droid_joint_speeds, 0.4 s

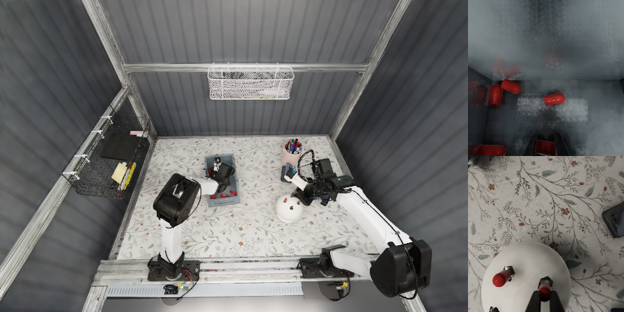R joints 10 67 54 -51 -18 -34, 257 -202 146, 33 38 -86, 75 -66 -1, 8. L joints -30 113 60 1 -25 -28, 433 139 16, 69 9 -72, 12 -99 -1, 18. Camera -139 62 887, 64 0 -77, -2 -100 -1

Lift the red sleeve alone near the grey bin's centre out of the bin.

[0.00, 0.00, 0.00, -0.01, 0.00, 0.01, 0.96, 0.00, 0.00, 0.00, -0.01, 0.00, 0.00, 0.86]
